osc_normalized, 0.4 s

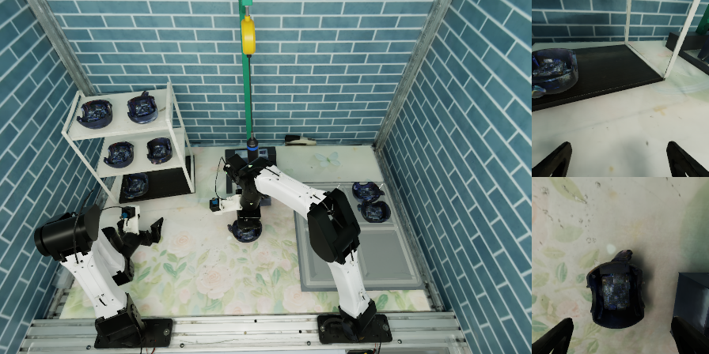R 313 6 110, 1 20 -98, 99 11 3, 91. L 352 343 42, 93 -22 -28, -22 -97 6, 89. Camera -148 -47 896, 62 -2 -78, -2 -100 1

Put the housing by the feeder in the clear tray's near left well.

[0.067, 0.033, -0.068, -0.026, -0.008, 0.045, -1.00, 0.098, 0.231, -0.021, -0.002, -0.010, 0.253, -0.95]
